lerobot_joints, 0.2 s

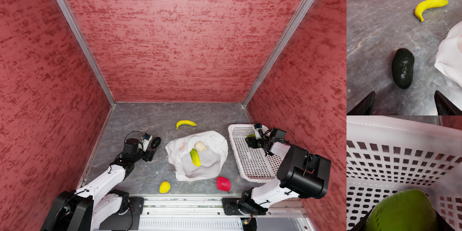R joints -33 96 47 -2 -21 -32, 363 -472 52, 67 -3 -74, 8 -99 11, 64. L joints -13 65 20 6 13 9, 290 197 75, 68 -38 -63, -49 -87 1, 79. Camera -51 57 799, 63 0 -77, 0 -100 1
{"right_j1.pos": -33.4, "right_j2.pos": 96.4, "right_j3.pos": 46.7, "right_j4.pos": -2.2, "right_j5.pos": -21.0, "right_j6.pos": -32.4, "right_grip.pos": 71, "left_j1.pos": -13.1, "left_j2.pos": 65.2, "left_j3.pos": 19.7, "left_j4.pos": 5.8, "left_j5.pos": 12.8, "left_j6.pos": 9.1, "left_grip.pos": 87}

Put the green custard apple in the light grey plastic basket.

{"right_j1.pos": -33.4, "right_j2.pos": 96.9, "right_j3.pos": 45.3, "right_j4.pos": -1.0, "right_j5.pos": -21.1, "right_j6.pos": -31.6, "right_grip.pos": 100, "left_j1.pos": -13.1, "left_j2.pos": 65.2, "left_j3.pos": 19.7, "left_j4.pos": 5.8, "left_j5.pos": 12.8, "left_j6.pos": 9.1, "left_grip.pos": 86}
